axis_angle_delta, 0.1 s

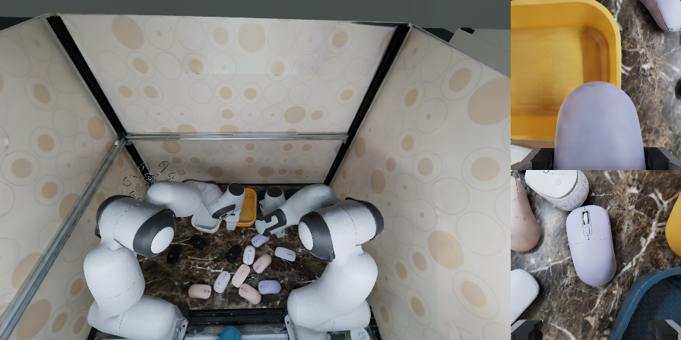R 406 -178 103, -8 -2 -100, 91 40 -8, 72. L 458 35 135, 11 13 -98, -99 5 -11, 57. Camera -91 -49 1128, 66 -4 -75, -3 -100 3

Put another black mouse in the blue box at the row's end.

right position: -2.7 3.1 0.6; rotation: 0.01 -0.14 0.99 7.8; gripper: 7.4
left position: 3.3 2.6 0.1; rotation: 0.21 0.01 -0.98 4.6; gripper: 1.6
